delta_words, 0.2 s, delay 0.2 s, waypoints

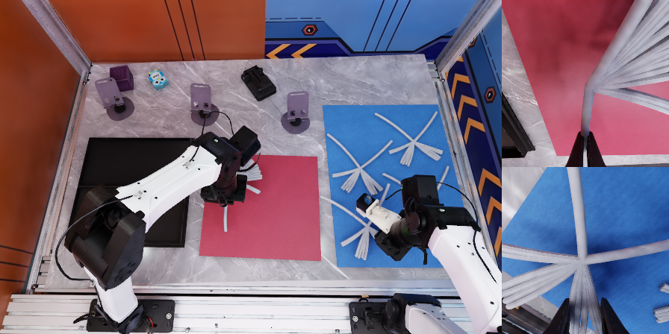R 305 811 156, -6 100 7, 73 0 68, 29. L -81 798 256, -3 100 -5, 99 2 -10, 4. Camera 863, -2 92 40, 100 2 0

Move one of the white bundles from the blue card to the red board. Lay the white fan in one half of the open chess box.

R left 52 up 23 away 11 cw 2 close 29 L left 47 up 17 away 29 tipaway 2 cw 14 tipright 2 close 4
